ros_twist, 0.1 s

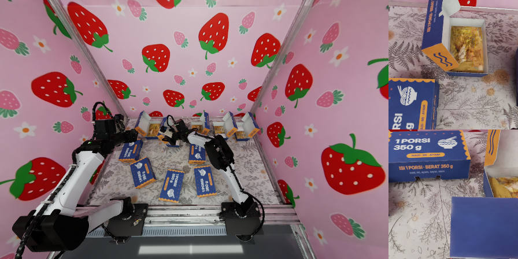R 409 158 112, 8 89 -45, 100 -8 3, 2. L 348 314 262, 76 2 -64, 6 -100 4, 74. Camera -73 -51 800, 64 -1 -77, -1 -100 0

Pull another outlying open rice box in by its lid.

right_twist: {linear: {x: -0.192, y: 0.017, z: -0.002}, angular: {x: 0.01, y: 0.00, z: -0.11}}
right_gripper: {position: 0.000}
left_twist: {linear: {x: -0.005, y: 0.005, z: -0.019}, angular: {x: 0.02, y: 0.09, z: 0.01}}
left_gripper: {position: 0.074}
